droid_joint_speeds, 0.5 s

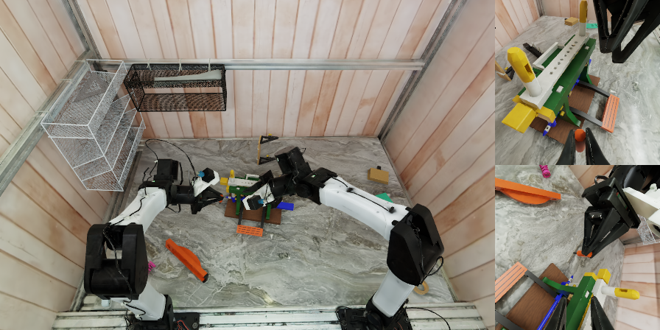R joints 38 101 80 -24 -34 -83, 321 56 194, 13 81 -57, 66 36 66, 24. L joints -2 92 60 -31 60 58, 341 150 156, 20 -87 -44, -97 -24 2, 10. Camera -123 71 887, 63 -2 -78, -2 -100 0

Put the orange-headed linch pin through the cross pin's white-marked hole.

[0.00, 0.00, 0.00, 0.01, 0.01, 0.00, 0.74, -0.02, 0.40, 0.02, 0.47, 0.12, -0.20, 1.00]
